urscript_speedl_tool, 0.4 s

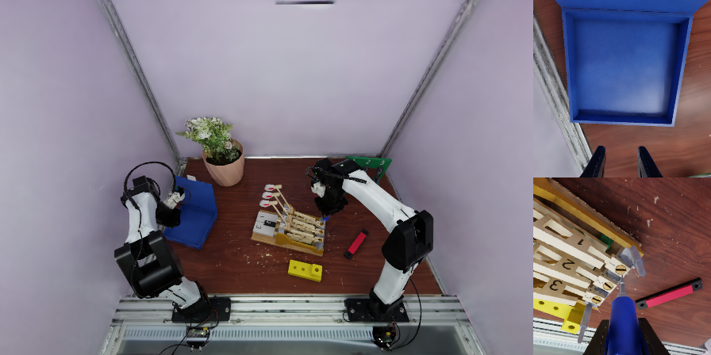R 224 722 420, 3 100 0, 93 -3 37, 23. L -369 742 401, 6 98 19, 95 0 -30, 24. Camera 884, -1 77 64, 100 1 0

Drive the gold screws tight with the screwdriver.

speedl(in_tool([-0.001, -0.001, 0.006, -0.05, 0.01, -1.93]), a=5) # right
rq_move(220) # right
speedl(in_tool([0.000, 0.000, 0.000, 0.00, 0.00, 0.00]), a=5) # left
rq_move(183) # left
